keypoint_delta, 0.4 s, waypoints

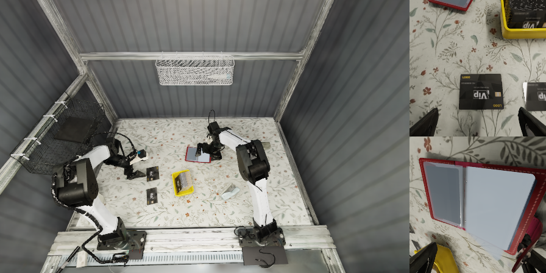R -6 846 531, -46 89 0, 89 46 2, 95. L -331 809 444, 63 76 15, 24 0 -97, 94. Camera 886, 0 78 63, 100 1 0

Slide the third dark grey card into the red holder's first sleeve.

R495506498511516497527502491 L499518495501499491502502500
